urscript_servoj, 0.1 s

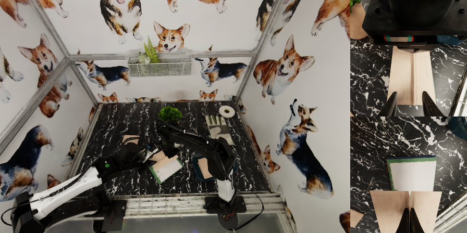R joints 49 110 96 -76 1 110, 233 -23 123, 1 -1 -100, -85 -53 -1, 2. L joints -50 57 40 -26 6 6, 188 64 160, 40 -61 -68, -84 -54 0, 35. Camera -128 -49 884, 64 -1 -77, -3 -100 -1
servoj([0.8623, 1.9128, 1.6797, -1.3230, 0.0232, 1.9124]) # right
rq_move(249) # right
servoj([-0.8678, 0.9907, 0.6996, -0.4532, 0.0984, 0.0962]) # left
rq_move(157) # left

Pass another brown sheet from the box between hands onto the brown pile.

servoj([0.8605, 1.9228, 1.7053, -1.3585, 0.0285, 1.9339]) # right
rq_move(255) # right
servoj([-0.8748, 0.9994, 0.6125, -0.3673, 0.1261, 0.1159]) # left
rq_move(156) # left
